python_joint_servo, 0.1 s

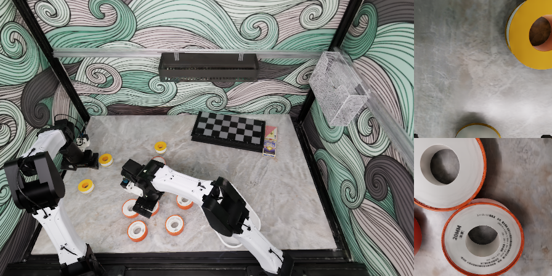R joints 61 136 120 -63 -2 -8, 240 143 65, 7 19 -98, 93 -35 0, 92. L joints 20 119 95 -61 1 16, 393 442 67, 9 1 -100, 7 -100 0, 86. Camera -131 -65 888, 64 0 -77, 0 -100 1
right.servo_j([1.061, 2.367, 2.092, -1.100, -0.038, -0.136])
right.gripper.move(0.092)
left.servo_j([0.350, 2.077, 1.649, -1.059, 0.025, 0.272])
left.gripper.move(0.086)

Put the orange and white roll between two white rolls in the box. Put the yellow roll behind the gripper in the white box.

left.servo_j([0.371, 1.988, 1.520, -1.014, 0.027, 0.294])
left.gripper.move(0.085)
